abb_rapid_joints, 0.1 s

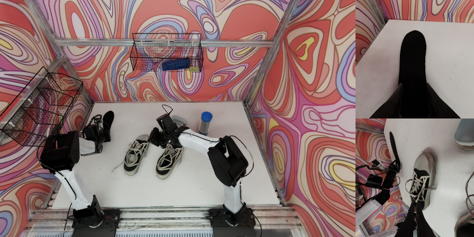R joints 41 110 79 -14 -23 67, 337 85 129, 22 72 -66, -18 -63 -75, 3. L joints 12 116 48 33 4 3, 470 396 15, 81 11 -58, 13 -99 0, 42. Camera -118 -57 873, 63 -1 -78, -1 -100 0
T_ROB_R: MoveAbsJ [41.3,110.5,78.6,-13.7,-23.1,67.4], vmax, fine, tool0;
T_ROB_R: g_MoveTo 2.9;
T_ROB_L: MoveAbsJ [11.8,116.2,47.7,33.2,3.8,3.4], vmax, fine, tool0;
T_ROB_L: g_MoveTo 42.3;

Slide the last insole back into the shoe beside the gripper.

T_ROB_L: MoveAbsJ [11.8,118.5,46.3,33.3,3.8,3.5], vmax, fine, tool0;
T_ROB_L: g_MoveTo 41.5;
